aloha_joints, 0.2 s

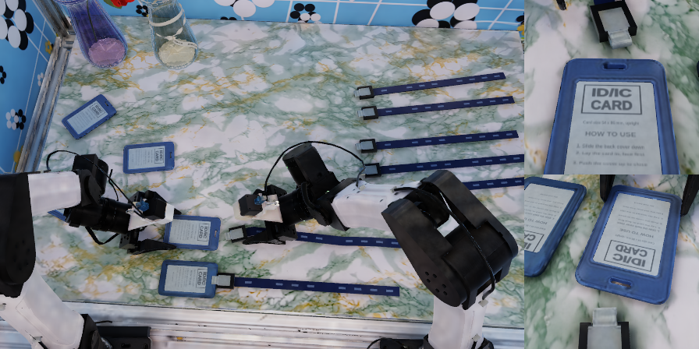R joints 37 115 52 6 -51 -49, 242 37 26, -18 83 -53, 98 21 0, 57. L joints 5 108 44 -37 54 104, 238 187 17, -5 -82 -57, -100 5 1, 68. Camera 3 -5 852, 39 1 -92, 1 -100 -1
[0.087, 1.881, 0.762, -0.649, 0.951, 1.807, 0.73, 0.651, 2.007, 0.912, 0.111, -0.886, -0.860, 0.62]

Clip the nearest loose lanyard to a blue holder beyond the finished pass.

[0.087, 1.881, 0.762, -0.649, 0.951, 1.807, 0.57, 0.667, 2.060, 0.912, 0.160, -0.892, -0.859, 0.63]
